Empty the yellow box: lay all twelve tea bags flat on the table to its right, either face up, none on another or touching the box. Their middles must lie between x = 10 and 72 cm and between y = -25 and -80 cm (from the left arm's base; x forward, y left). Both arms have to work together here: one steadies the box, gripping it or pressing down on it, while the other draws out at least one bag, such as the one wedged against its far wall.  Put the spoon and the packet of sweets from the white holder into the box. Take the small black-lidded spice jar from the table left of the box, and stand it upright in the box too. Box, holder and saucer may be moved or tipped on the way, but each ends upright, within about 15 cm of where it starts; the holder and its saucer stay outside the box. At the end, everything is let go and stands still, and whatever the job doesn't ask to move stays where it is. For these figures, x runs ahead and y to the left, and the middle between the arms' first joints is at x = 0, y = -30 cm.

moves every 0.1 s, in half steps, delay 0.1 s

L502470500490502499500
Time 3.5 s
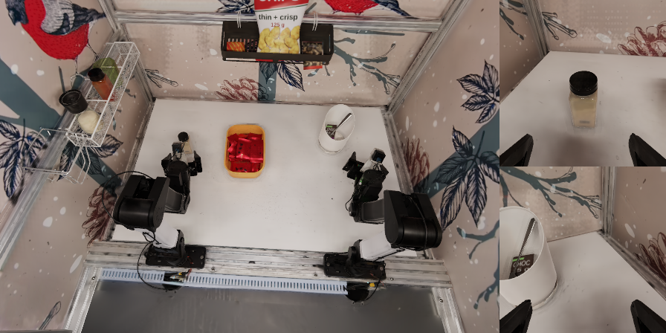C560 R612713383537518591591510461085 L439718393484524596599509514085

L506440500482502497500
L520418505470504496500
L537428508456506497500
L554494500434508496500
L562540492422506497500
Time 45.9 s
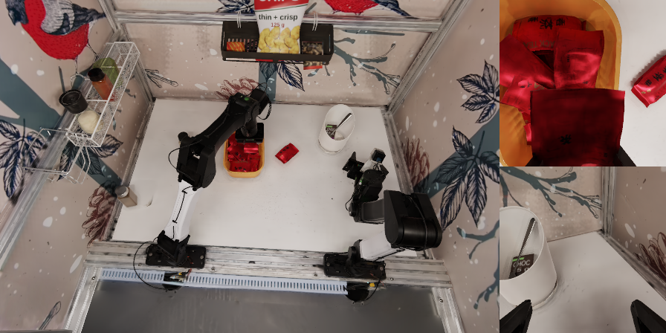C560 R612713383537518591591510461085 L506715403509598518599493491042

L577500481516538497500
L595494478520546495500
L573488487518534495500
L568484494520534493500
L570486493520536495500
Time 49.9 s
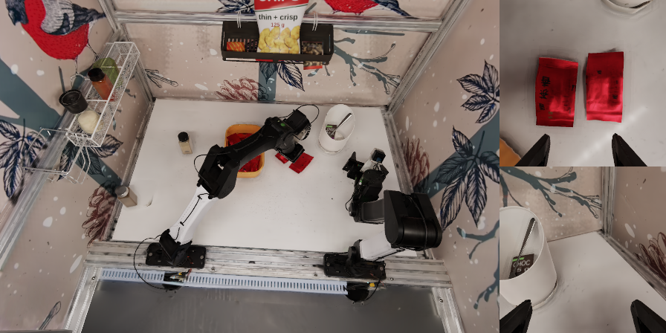C560 R612713383537518591591510461085 L540724397527592528574498433054

L414442540491460493506
L422440535493464492500
L420438537493462492500
L416440540492462495500
L420438539493462492500
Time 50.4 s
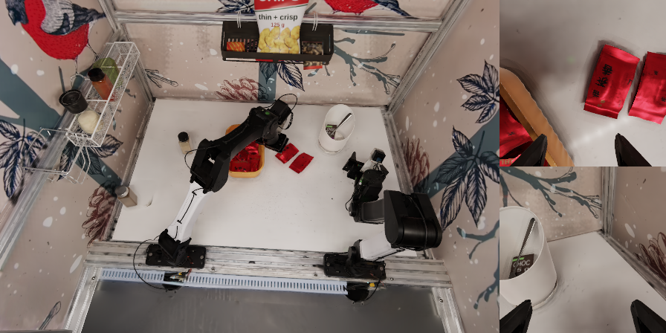C560 R612713383537518591591510461085 L527723404520594526586496449059

L427438541495464492500
L432454533494466494500
L442460526492470497500
L451470523494474496500
L459484515492480499500
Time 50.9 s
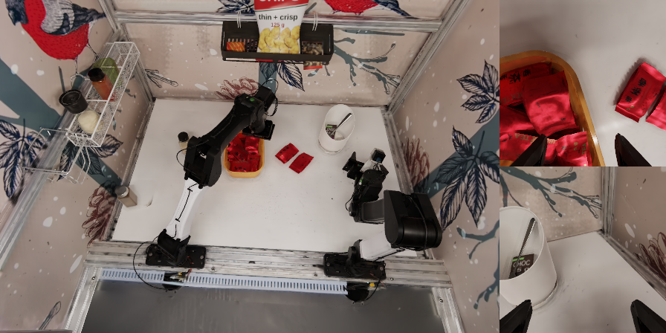C560 R612713383537518591591510461085 L514715413517594528594492468059

L462494509490482499505
L468492508492484499505
L471486510494486498500
L471484510496486498500
L473482510496486498500
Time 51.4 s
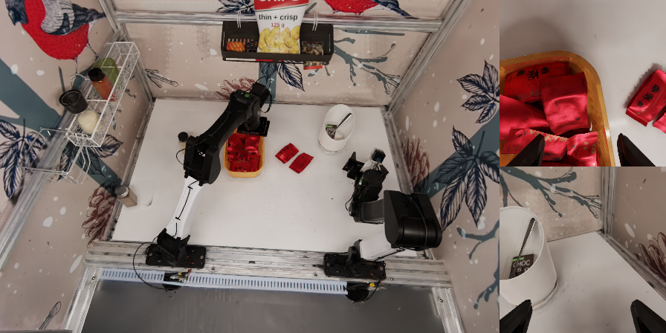C560 R612713383537518591591510461085 L510716415515596525596492474064

L471486510496486498500
L475486510496486498500
L478488505498490498500
L484486503498492498500
L488486501498492498500
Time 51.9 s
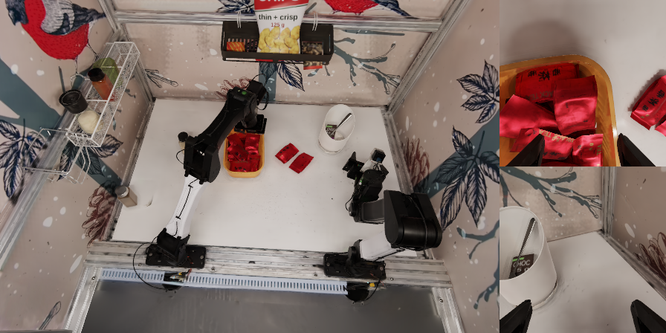C560 R612713383537518591591510461085 L507716417514596525597492478064

L488486501498492498500
L488486503500494498500
L490488503
L492492501
L496490498
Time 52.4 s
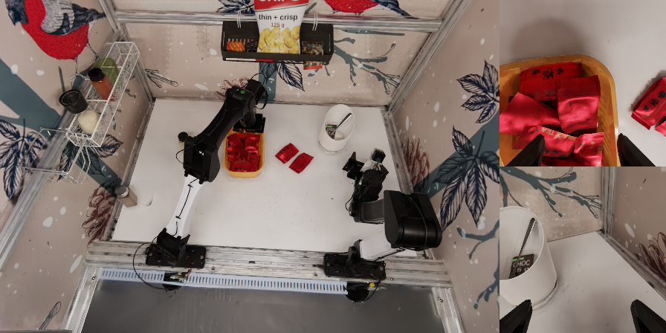C560 R612713383537518591591510461085 L506716417513596524598491481064

L500492498
L500492498
L500492498
L500492498
L502490500
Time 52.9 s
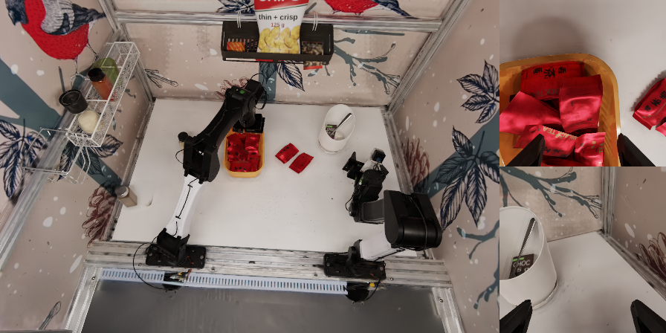C560 R612713383537518591591510461085 L506716416513596523598491481064

L502486502
L502484502
L502486502
L502488502
L502494502
hold
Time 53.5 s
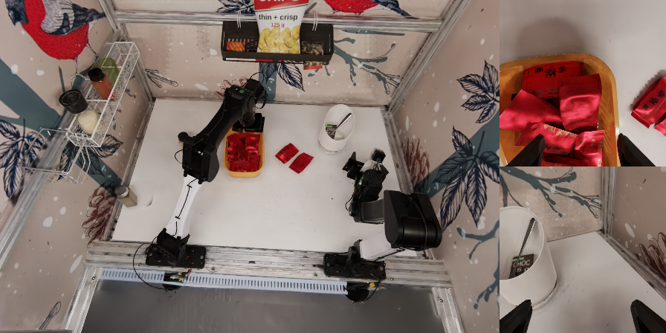C560 R612713383537518591591510461085 L506714417514596525598491481064

L502504502
L500504500
L502534500492498501500
L502564498486498501500
L502566498486498501500
L502586500484498503500
L502602502482496503500
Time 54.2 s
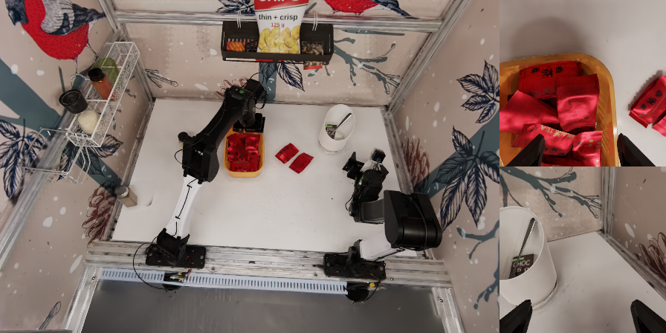C560 R612713383537518591591510461085 L506716416515596523598489481064

L504598504484496503500
L504588502488496505500
L508566501490498503500
L512550501492498503500
L510550501494498502500
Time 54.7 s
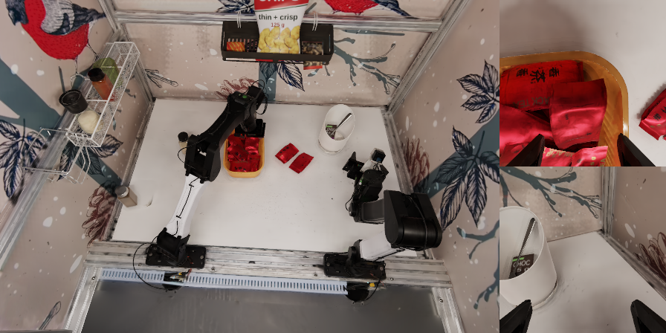C560 R612713383537518591591510461085 L507725417514597520598489483064

L506554502494498502500
L502560500492498505500
L500562500492500505500
L500564502494500504500
L498572500492500505500
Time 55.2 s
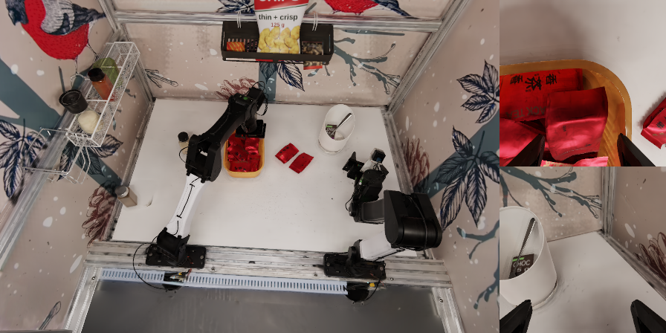C560 R612713383537518591591510461085 L508728418515597520598489483064

L498566496492500505495
L500552498492500505495
L502546496494500504495
L500542496494500502495
L500540496494500502495
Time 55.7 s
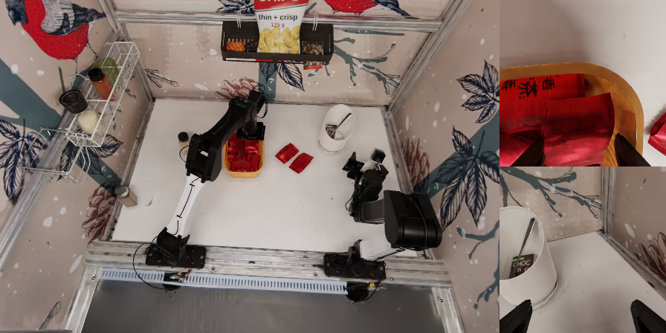C560 R612713383537518591591510461085 L508732418514597520598489483056

L500538494492500505495
L502530496494500502495
L500526496494500502495
L498510496496500502495
L498504498498500502495
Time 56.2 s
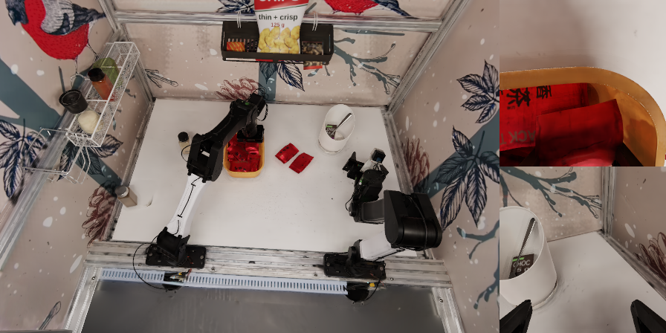C560 R612713383537518591591510461085 L508736418513598518598490483049

L500502498498500502495
L498502498498500500495
L498502498498500500495
L498502498500500500495
L500502498500500500495
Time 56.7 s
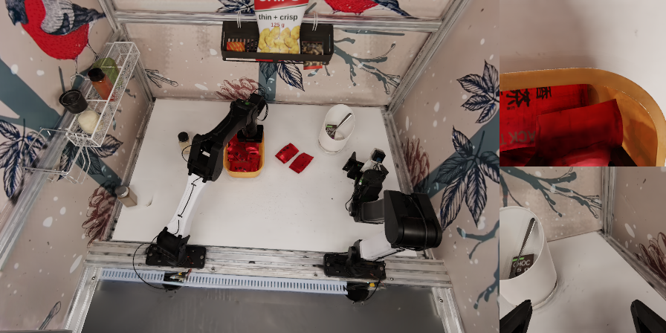C560 R612713383537518591591510461085 L508736418513598517598490484042

L500502498500500500495
L498502498500500500495
L496476494500500500508
L491448491502500500500
L487410487512500499500
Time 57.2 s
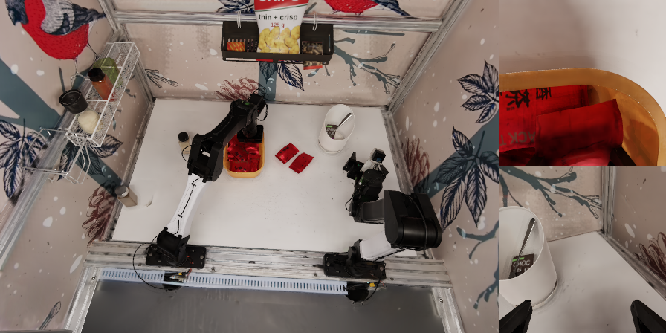C560 R612713383537518591591510461085 L508736418513598517598490484042

L483374485524500496500
L483360485528498494500
L488358503536498492500
L497392520532498492500
L499434518522498495500
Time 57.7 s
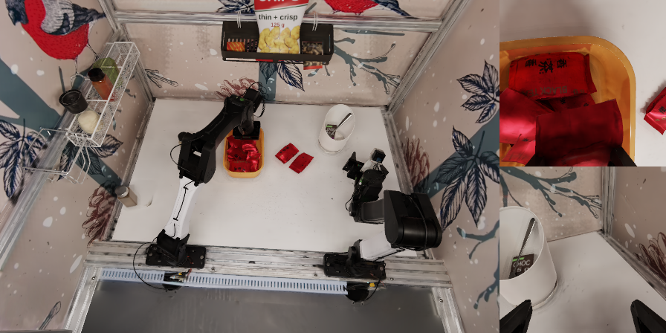C560 R612713383537518591591510461085 L504720414514596525598490483042

L501460516514498497500
L501466512512500497500
L501466510512500497500
L501466510512500497500
L501466510510500497500
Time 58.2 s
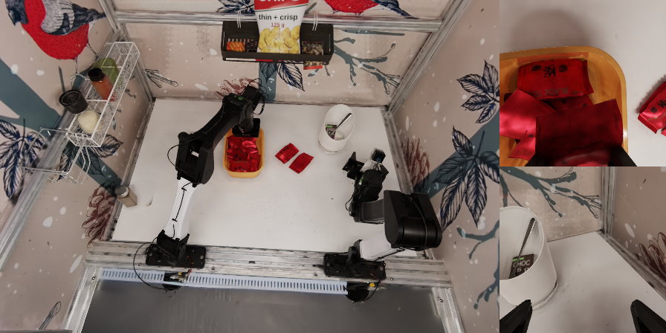C560 R612713383537518591591510461085 L504720415514595527598490483042

L501464508510500497500
L500470506508500497500
L502478506506500498500
L502490504
hold
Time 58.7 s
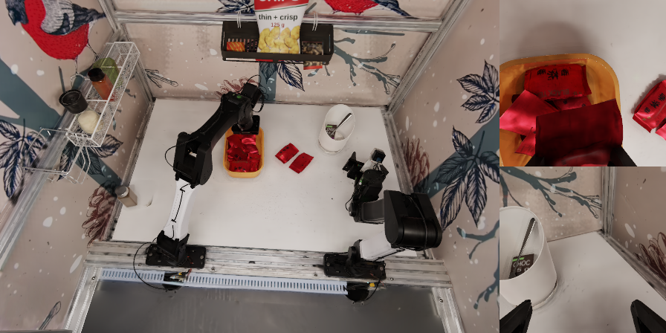C560 R612713383537518591591510461085 L504715416515594531598489483042

hold
hold
hold
hold
L500504500
L500506500
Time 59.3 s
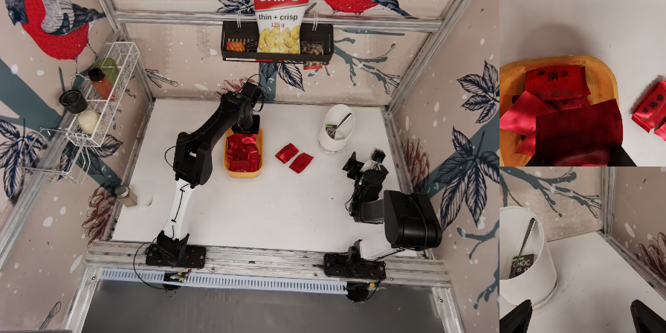C560 R612713383537518591591510461085 L504715416516594531598489483042

L500506500
L500506500
L500506500
L520506477498512504500
L541508453498524506500
L539508453498524506500
L546506441497530508500
L546494439498534506500
L542490437500534506500
L543492429499536508500
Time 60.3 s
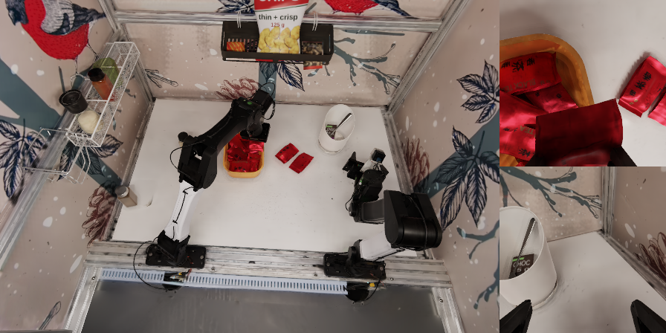C560 R612713383537518591591510461085 L515717406517595527594493466042

L551494424499540508500
L548496431499536508500
L543500425497538510500
L541500421495538512500
L535500426495536512500
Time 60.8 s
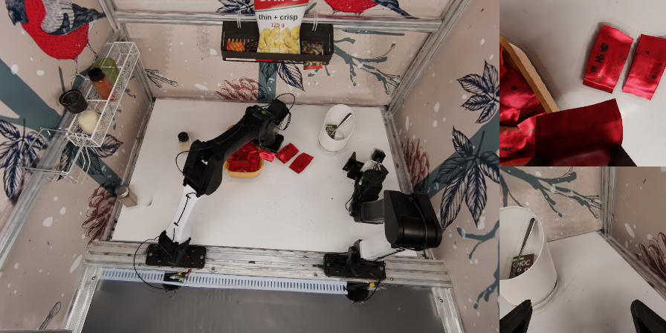C560 R612713383537518591591510461085 L527717394520595523584496445042

L537506425493536514500
L541512427493538514500
L536516435493534514500
L528554444485530523500
L515590449478524532500
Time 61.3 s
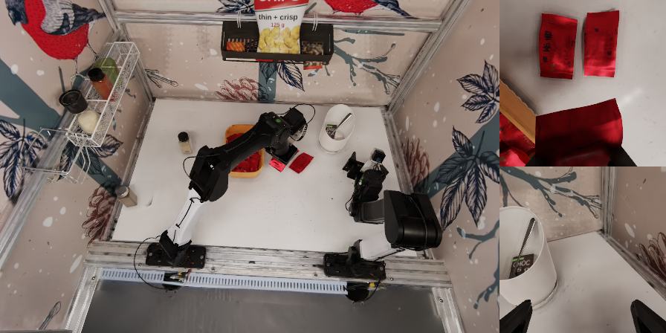C560 R612713383537518591591510461085 L536714382521596519571498430042

L505604458476520534500
L490612463474514534500
L482608471474508532500
L481596479478506530500
L479586481481504523500
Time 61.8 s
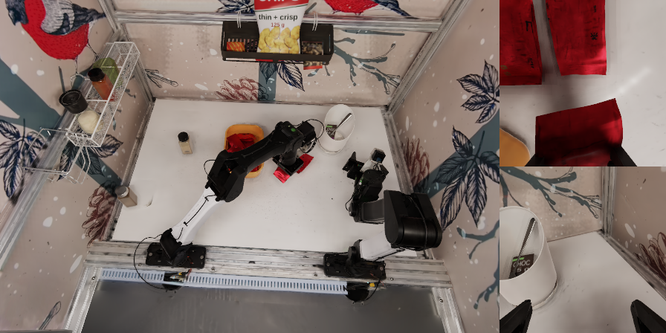C560 R612713383537518591591510461085 L541732379509599507564500423042

L474576478485504519500
L477552480489502513514
L481540483491502511512
L487524487495502508506
L487520489494502506500
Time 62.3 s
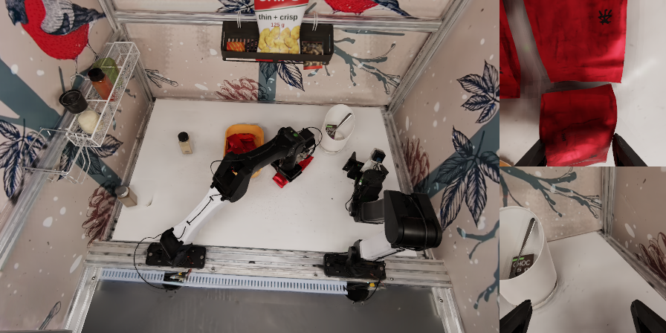C560 R612713383537518591591510461085 L539739377504600503564500423054

L487520487494502506500
L487520487495502508500
L487486489498502502500
L491452491506502494500
L490410495511504485500
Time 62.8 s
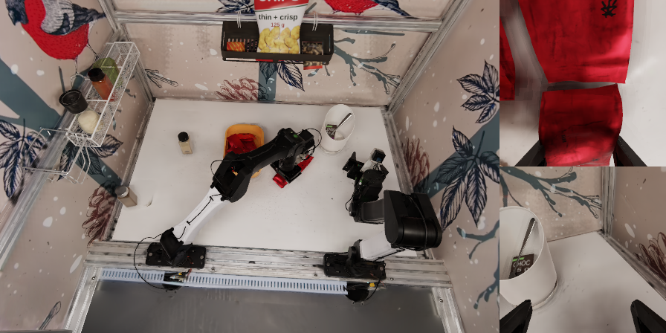C560 R612713383537518591591510461085 L538741376502600502564500423054

L496360502520506473500
L485348519524520470500
L463364522520532477500
L441414524513542489500
L424456527506548502500
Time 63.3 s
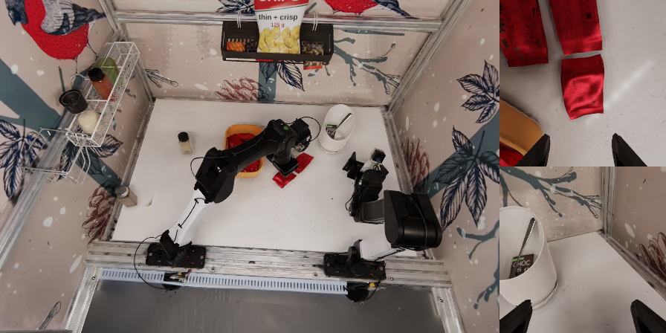C560 R612713383537518591591510461085 L532718376514598511553502415054

L419480523503552508500
L421482517501554508500
L423476511501556508500
L422470509500556506500
L421470511501556508504
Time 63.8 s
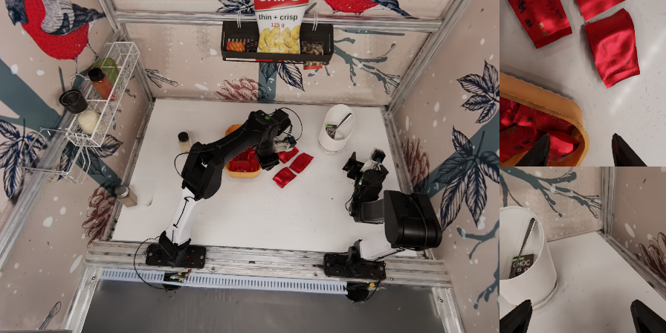C560 R612713383537518591591510461085 L516718382509599508526505404054

L420474509499554508500
L442478502498542506500
L448480499498538506500
L454480499500534506500
L452480499500532504500
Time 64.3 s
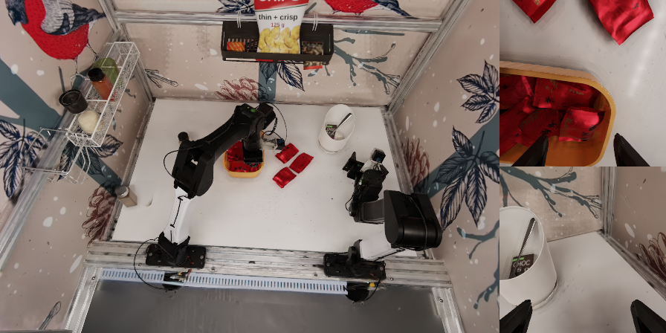C560 R612713383537518591591510461085 L505717384507600505503505400057

L454480501500526504500
L460478501500522504500
L468480500500518502500
L472480496500516502500
L472480496500514502500
